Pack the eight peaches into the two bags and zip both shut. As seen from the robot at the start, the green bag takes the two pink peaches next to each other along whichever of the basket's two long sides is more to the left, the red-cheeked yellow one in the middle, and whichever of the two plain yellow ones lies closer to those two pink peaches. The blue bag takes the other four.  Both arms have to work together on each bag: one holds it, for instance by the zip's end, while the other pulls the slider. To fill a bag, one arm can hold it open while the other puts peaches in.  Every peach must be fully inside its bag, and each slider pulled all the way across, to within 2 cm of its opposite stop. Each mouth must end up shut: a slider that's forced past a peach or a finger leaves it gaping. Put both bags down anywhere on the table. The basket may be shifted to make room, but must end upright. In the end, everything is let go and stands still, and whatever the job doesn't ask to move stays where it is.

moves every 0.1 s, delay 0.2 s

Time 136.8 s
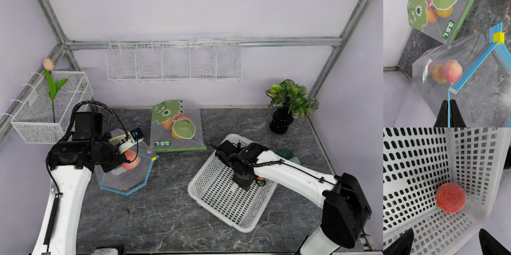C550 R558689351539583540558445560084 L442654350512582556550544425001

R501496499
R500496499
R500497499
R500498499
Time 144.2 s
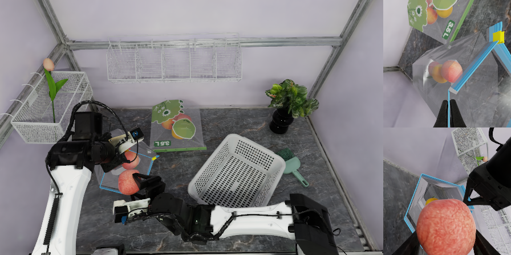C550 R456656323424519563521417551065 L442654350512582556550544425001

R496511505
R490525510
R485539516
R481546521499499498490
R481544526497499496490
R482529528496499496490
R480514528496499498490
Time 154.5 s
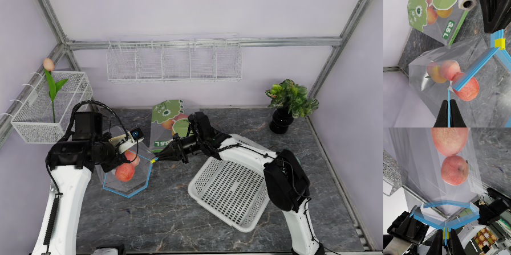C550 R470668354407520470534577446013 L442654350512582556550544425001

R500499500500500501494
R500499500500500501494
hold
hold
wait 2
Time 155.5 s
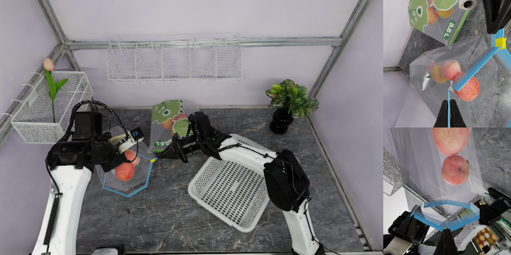C550 R469667354407520470534577446002 L442654350512582557550544426001

hold
hold
hold
hold
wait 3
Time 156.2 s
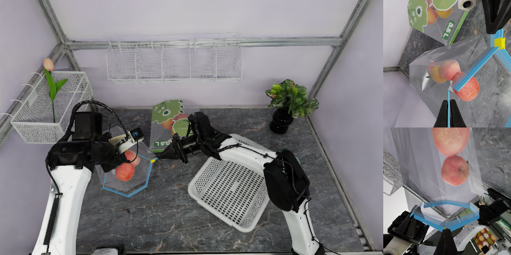C550 R470667354407520470534578447001 L442654350512582556550544425001

hold
L499500500500500500525
L500500500500500500525
L499500500500500500517
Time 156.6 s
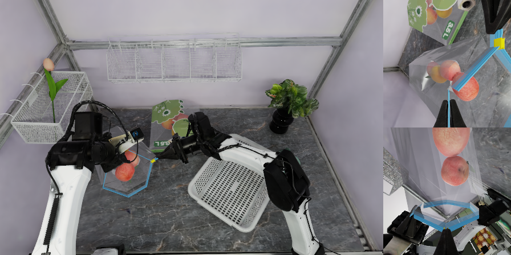C550 R470668354407520470534578447002 L442654350512582556550544425004

R499497500
R499497500
R499497500
R500497501 L500496497
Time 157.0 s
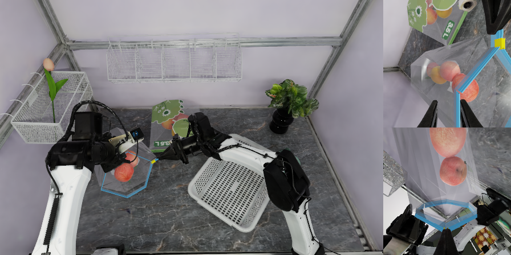C550 R470668354407521470534577446002 L442654350512582556550544425025

R500497501 L499492494
R500497501 L502484487501500500500
R499497500 L504477481
R499497500 L525489478511500507514
R500497501 L545505478520500513514
R500497501 L559521481526498517520
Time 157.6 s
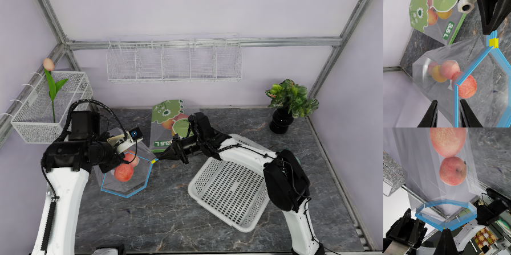C550 R470668354407521470534577446002 L443650347512581558549546426028

R500497501 L550521493531491517513
R499497500 L527513512528484510508
R499497500 L509510521522480504500
R500497500 L493501522516480499500
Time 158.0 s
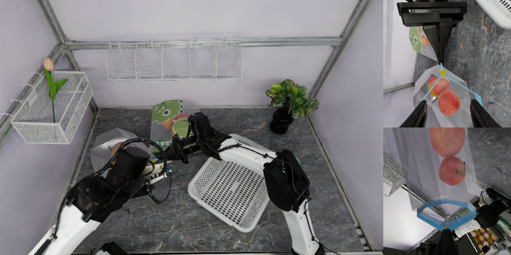C550 R470668354407521470534577446002 L467658335511570570525566430051

R500497501 L494498516512486497500
R500497500 L496494510509491496500
R500497500 L498496507506494497500
R500497500 L498496505504495498500
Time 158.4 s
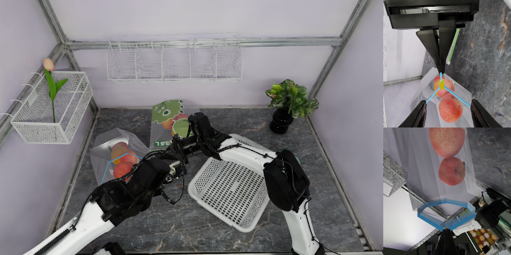C550 R470668354407521470535577446002 L468662340499562578530575441052

R500497500 L498497503504496499500
R500497500 L498498503503496499500
R500497500 L498498503503497499500
R500497500 L498499502502497499500
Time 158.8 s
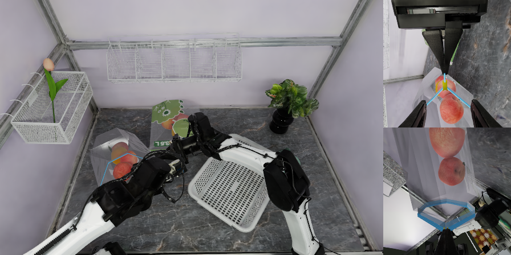C550 R470668354407521470535577446002 L468662341498560580532576443052

R500497500 L498501501
R500497500
R500498500
R500498500
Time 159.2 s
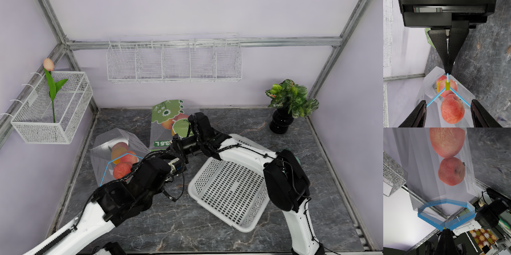C550 R470668354407521470534577446002 L468661341496559581534577446052

R500498500
R500498500
hold
hold
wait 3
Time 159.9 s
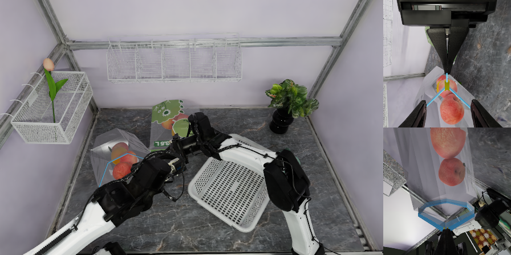C550 R470668354407520470534577446002 L467661342496559581535577446052

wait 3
L500502503
L500504506
L499508514
L499511520
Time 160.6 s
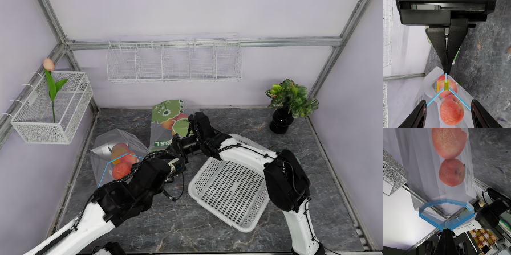C550 R470668354407520470534577446002 L467662342496558581535577446052

L500512522
L504510521
L506506517501503499500
L505505515501503499500
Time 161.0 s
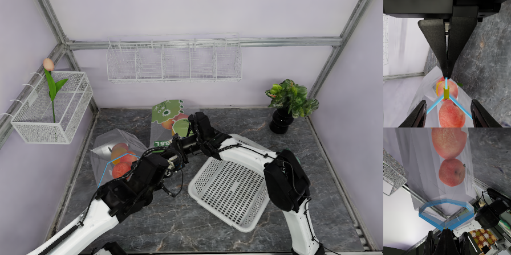C550 R470668354407520470534577446002 L466665346494559580535577446052

L504503511
L503503509
L503502506
L502502504
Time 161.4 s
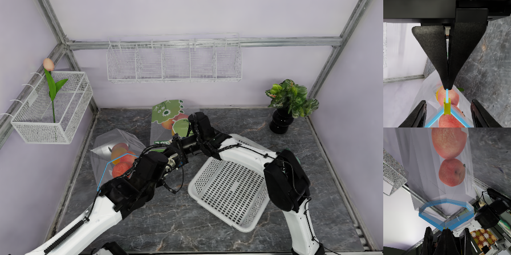C550 R470668354407520470534577446002 L467667349496558581535577446052

L501502504499501500460
L501502503499501500460
L500502503499501500467
L499503502499500501487
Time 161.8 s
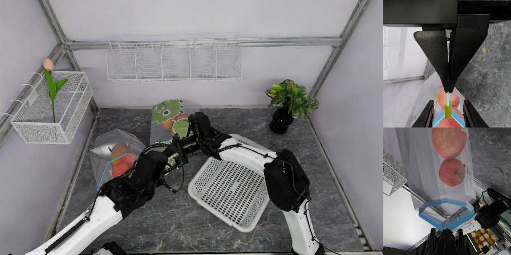C550 R470668354407520470534577446002 L467667350497558581535577447023

L498502501499500501494
L498502501499500501494
L498502500499500501494
R500499498 L498502500
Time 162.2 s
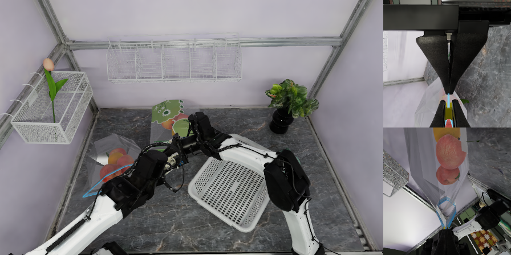C550 R470668354407521471534577446002 L468667351498558582535577446007

R500499498 L498502499
R500499498 L498502499
R500499498 L498502499
R500499498 L498502499
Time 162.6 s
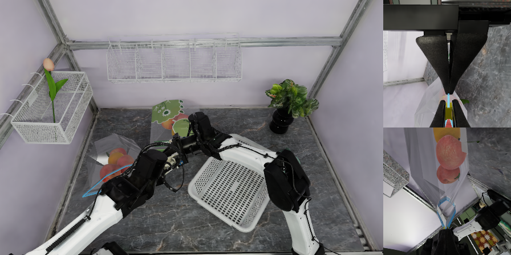C550 R470668355406521472534577446002 L468667351499558581535577446007

R500499498 L498502499
R500499498 L498502499
R500499498 L498502499
R500499498 L498502499
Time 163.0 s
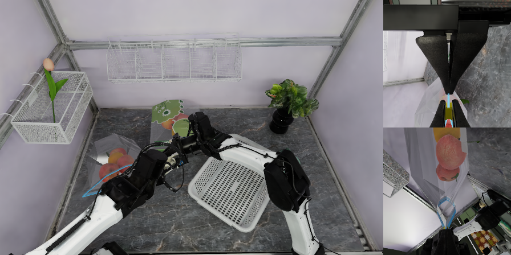C550 R470668355406521472534577446002 L468667351499558581534577446007

R500499498 L498502499
R500499498 L498502499
R500499498 L498502499
R500499498 L498502499
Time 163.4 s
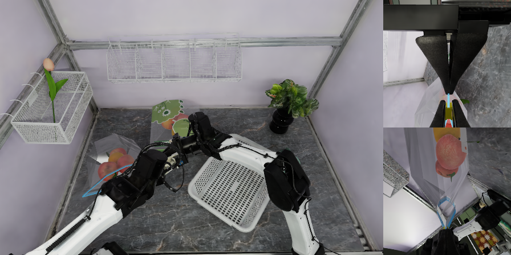C550 R470668355406521472534577446002 L468667351499558581534577446007

R500499498 L498502499
R500499498 L498502499
R500499498 L498502499
R500499498 L498502499
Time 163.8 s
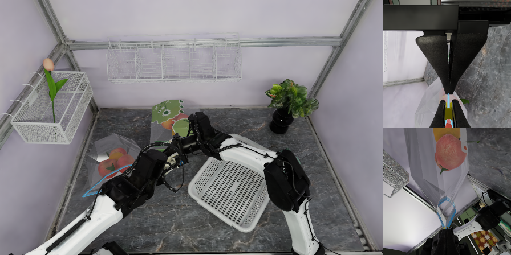C550 R470668355406521471534577446002 L468667351499558581534577446007

L498502499
R501499499 L492503494498500502494
R502499500 L485505488498501502494
R505499501 L476506481497502503494
R507501503 L470508475496502503494
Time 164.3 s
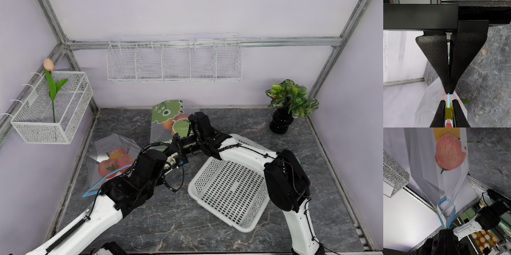C550 R470668355407521471534577446002 L467666351499558581534577446007

R509501504 L466509471495503504494
R510501504 L466509470495503504494
R512501506 L467510470495505504494
R513501507 L470510470495506503494
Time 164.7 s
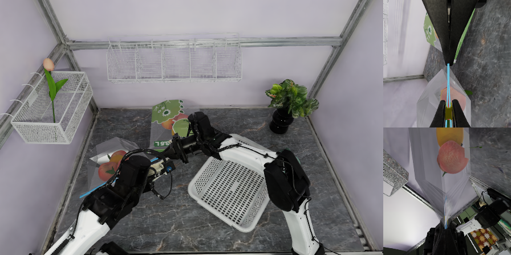C550 R470668354407521470534577446002 L458666345500558581534576445007

R513501508 L474509472496507502494
R513501509 L479506475497508501494
R512501510 L483505479498508501494
R511501509 L487503481499508501494
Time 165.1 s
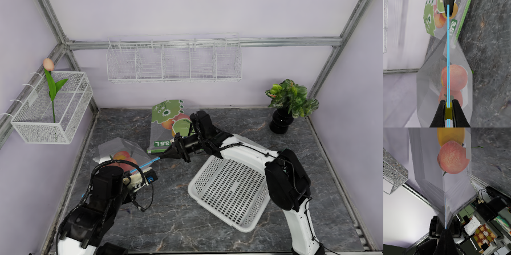C550 R472668355407520468535577446002 L446666336500558581534576445007

R510501509 L491503484500508500494
R510501508 L493502485500508500494
R509501508 L495501487501508500494
R509501508 L496500488501507500494
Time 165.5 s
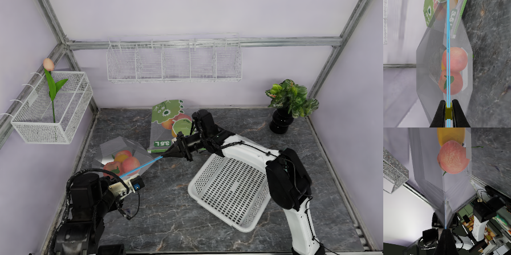C550 R474668356407520468535577446002 L438666331500558581534577445007

R508500508 L497499489501507501494
R508500508 L497498490502506501494
R508499508 L497497491502505501494
R508499508 L497496492502505501494
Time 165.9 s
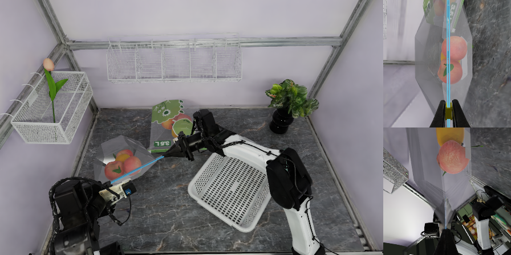C550 R475668356407520468535577446002 L433667328500558581534576445007

R508499508 L497495493502504502494
R507498509 L496495494501504502494
R507499509500503499499 L496495496501503502494
R507499509500503499499 L496495496501503502494
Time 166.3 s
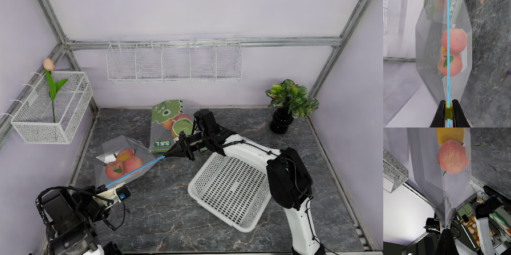C550 R475668356408520467535577447002 L430667325500557582535577446007

R507500509500503499499 L493495496501500502494
R507500508500503499499 L489495496500498502494
R506500508500503499499 L491495498
R505501507500503499499 L494495500
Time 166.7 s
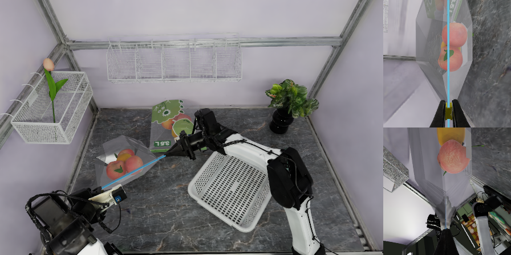C550 R476668357408519467535577447002 L427667323500557582535577447007

R505501507500503499499 L495495500
R504501506500503499499 L496495500
R504501506500503499499 L496495500
R503501505500503499499 L496495501
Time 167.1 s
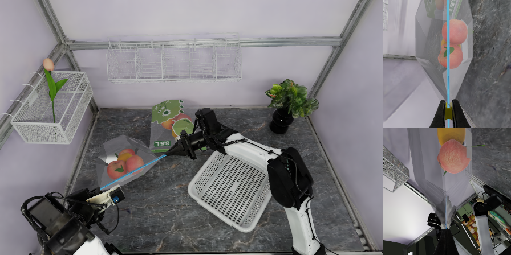C550 R477668357408519467535577447002 L426667323500557582535577447007

R502501505500503499499 L496496501
R501502504500503499499 L496496501
R500503503500503498499 L497498500
R500503503500503498499 L497498500
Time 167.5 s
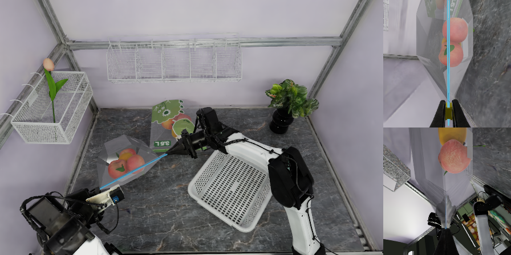C550 R477667358407519467535577447002 L426667323499557582535577447007

R500504503500503498499 L497499500
R500505503500503498499 L497500500
R500505503 L497500500
R499505503 L496500500
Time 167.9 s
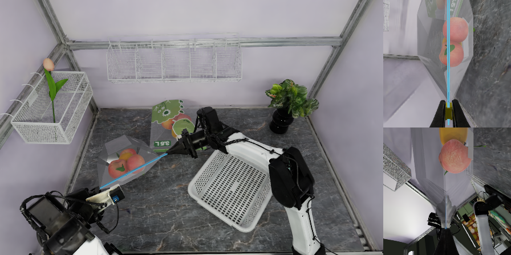C550 R478667358407519467534577447002 L426666323499557582535577447007

R499505503 L497499500
R499504503 L497499500
R499504503
R499504502
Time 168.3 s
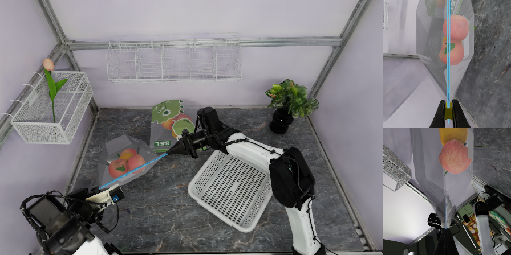C550 R478667358407519468534577447002 L426666323498557582535577447007

R499504502
R499503502
R499504502
R499503502
R500504502
R500503502
R500503502
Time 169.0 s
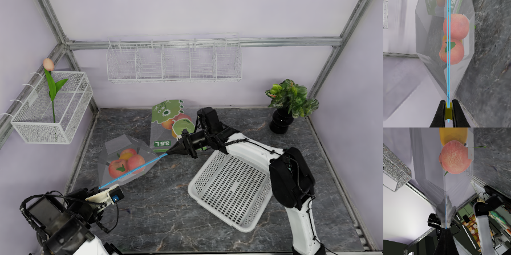C550 R478667358407519468534577447002 L425666323498558582535577447007

R500503502
R501503502500500499514
R501503502500500499508
R501502501499500500505 L502499501
R500499496499497501500 L510499503502504497494
R498498492498496502500 L512499503502505496494
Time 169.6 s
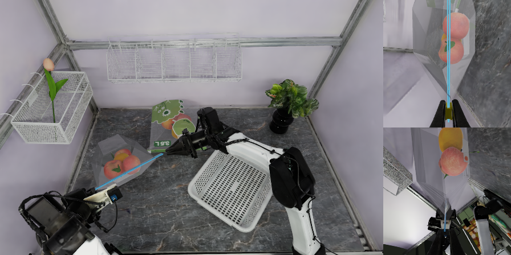C550 R478668360406522472534577446010 L422667322492559581535578447007

R498498492498496502500 L511499502502504496494
R498498493498496502500 L511499502502504496494
R499499495499497501518 L510499502502504496494
R499500497499498501518 L508499501502504497494
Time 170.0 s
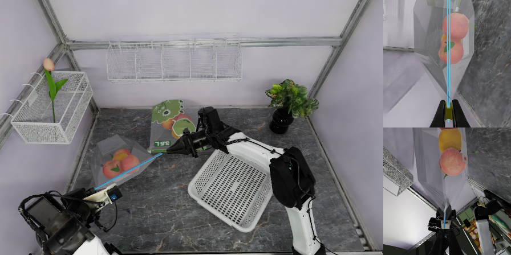C550 R478668360406521472534577446009 L422666322492559581535578447007

R508499501499499500526 L505509501500501497494
R516497505499500500517 L502519501
R534495508500500500522 L497541502497496498494
R549492511500500500514 L491556504496493498494
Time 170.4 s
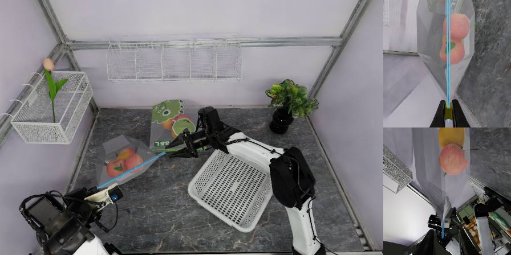C550 R479667359407520469534577446038 L425667323496557582535577447007

R559489505501500500513 L486565505496490499494
R559487495501499500506 L480564506496488501494
R544490486500498500506 L477555506497487503494
R532495483499497499500 L477555503495486502494
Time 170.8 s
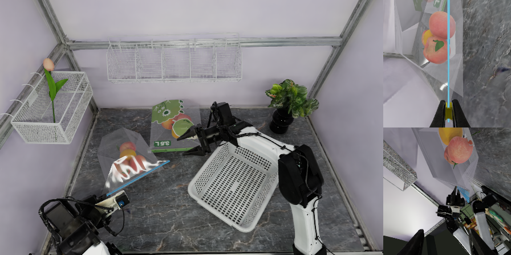C550 R492665365406519472532577446059 L426685324500560580540573445007

R517501484498497499500 L480543500494487502494
R510503487498498499500 L482537496493487500494
R505500490 L485528492492487499494
R504499492 L488526489490488498494
